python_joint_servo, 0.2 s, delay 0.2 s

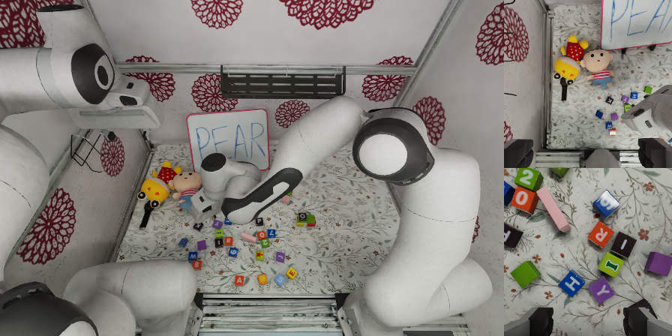R joints 12 32 44 -123 -38 142 -88, 311 169 109, 1 2 -100, -57 82 1, 51. L joints 4 -40 5 -136 3 96 52, 331 374 466, 0 0 -100, 1 -100 0, 78. Camera -125 62 888, 64 -1 -77, 0 -100 0
right.servo_j([0.210, 0.564, 0.772, -2.142, -0.655, 2.487, -1.528])
right.gripper.move(0.051)
left.servo_j([0.076, -0.702, 0.096, -2.381, 0.060, 1.676, 0.913])
left.gripper.move(0.078)

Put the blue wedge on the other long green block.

right.servo_j([0.362, 0.718, 0.775, -1.948, -0.712, 2.366, -1.676])
right.gripper.move(0.053)
